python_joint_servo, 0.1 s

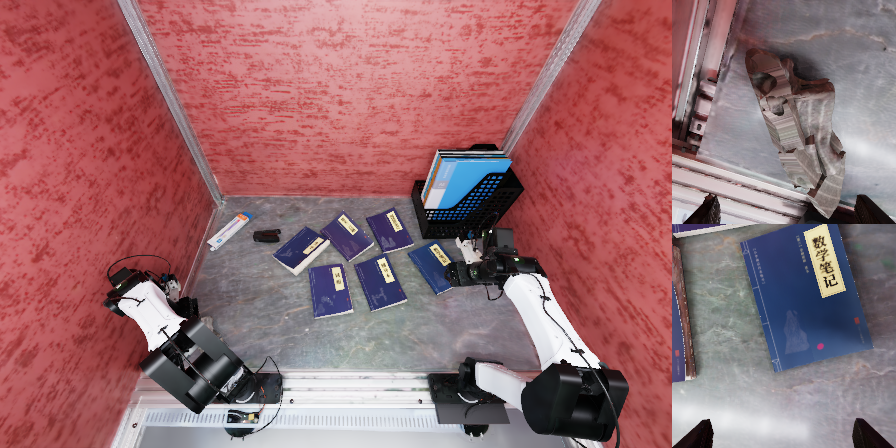R joints -6 68 55 -52 -7 -12, 275 -312 165, 44 8 -89, 14 -99 -1, 71. L joints 54 75 57 -68 3 32, 138 473 127, 8 3 -100, 36 -93 1, 70. Camera -119 62 883, 63 -1 -78, 0 -100 1
right.servo_j([-0.110, 1.185, 0.964, -0.907, -0.129, -0.216])
right.gripper.move(0.071)
left.servo_j([0.939, 1.302, 0.998, -1.195, 0.057, 0.553])
left.gripper.move(0.070)

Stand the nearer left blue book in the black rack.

right.servo_j([0.029, 1.406, 1.094, -0.846, -0.267, -0.067])
right.gripper.move(0.060)
left.servo_j([0.773, 1.398, 0.989, -1.063, 0.227, 0.400])
left.gripper.move(0.059)
